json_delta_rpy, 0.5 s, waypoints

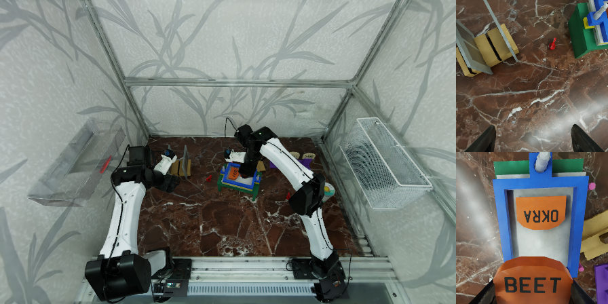R 361 -26 180, 8 13 -99, 95 -32 4, 63. L 283 296 227, 48 -23 -85, -42 -91 1, 72. Camera -115 62 886, 64 -1 -77, 0 -100 1

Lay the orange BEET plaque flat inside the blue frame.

{"right": {"position": {"x": 9.7, "y": -12.0, "z": -29.7}, "rotation": {"roll": -1.4, "pitch": 2.4, "yaw": 2.1}, "grip": 0.24}, "left": {"position": {"x": 5.4, "y": -1.8, "z": 4.9}, "rotation": {"roll": -0.6, "pitch": -3.1, "yaw": -1.3}}}
